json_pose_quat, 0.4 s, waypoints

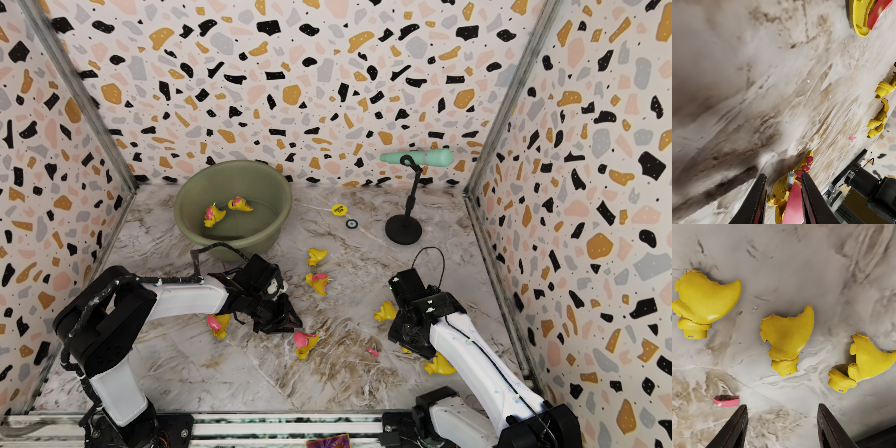R 167 -277 77, 20 -10 -98, -49 -87 -1, 49. L 227 -1 28, -5 -64 -77, 12 -77 63, 24. Camera -161 -72 876, 65 -4 -76, -2 -100 3
{"right": {"position": [0.167, -0.277, 0.077], "rotation": [0.021, 0.961, -0.254, 0.109], "gripper": 0.049}, "left": {"position": [0.227, -0.001, 0.028], "rotation": [0.338, 0.939, 0.049, -0.045], "gripper": 0.024}}

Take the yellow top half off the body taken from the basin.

{"right": {"position": [0.166, -0.277, 0.077], "rotation": [0.022, 0.961, -0.252, 0.111], "gripper": 0.050}, "left": {"position": [0.233, -0.015, 0.022], "rotation": [0.356, 0.933, 0.041, -0.040], "gripper": 0.023}}
